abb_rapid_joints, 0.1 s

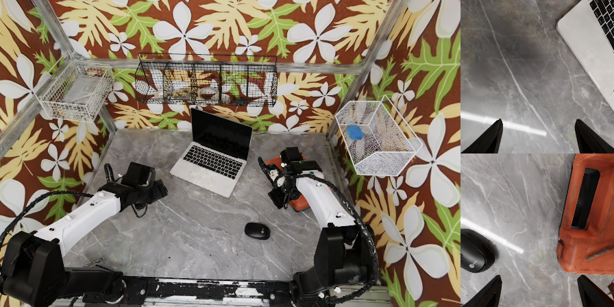R joints 7 89 70 -61 1 -28, 305 -268 124, 16 -1 -99, 55 -83 10, 80. L joints -15 79 49 -32 -1 -44, 313 220 97, 45 -11 -89, 40 -86 31, 79. Camera -88 -75 888, 61 1 -79, 3 -100 0
T_ROB_R: MoveAbsJ [6.6,89.0,70.0,-61.0,1.1,-27.9], vmax, fine, tool0;
T_ROB_R: g_MoveTo 80.1;
T_ROB_L: MoveAbsJ [-15.4,79.1,49.4,-32.3,-0.8,-43.8], vmax, fine, tool0;
T_ROB_L: g_MoveTo 78.7;

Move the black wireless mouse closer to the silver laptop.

T_ROB_R: MoveAbsJ [12.5,86.0,66.5,-64.3,-0.1,-36.3], vmax, fine, tool0;
T_ROB_R: g_MoveTo 80.3;
T_ROB_L: MoveAbsJ [-18.8,84.5,58.3,-52.6,-0.3,-53.9], vmax, fine, tool0;
T_ROB_L: g_MoveTo 77.8;
